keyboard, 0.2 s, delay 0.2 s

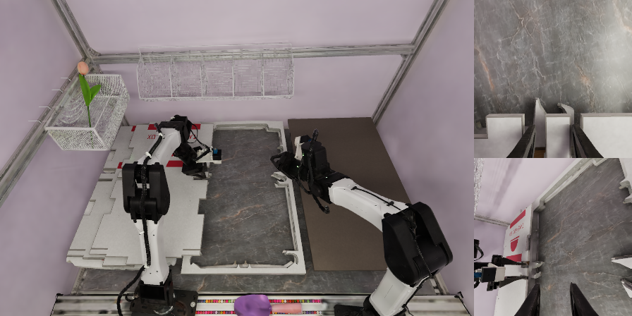R 116 711 527, -57 47 67, 64 77 0, 31. L -155 787 540, 37 93 -1, -2 0 -100, 39. Camera 876, -3 79 61, 100 3 0

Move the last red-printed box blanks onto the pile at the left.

R> x1 L> f1 x1
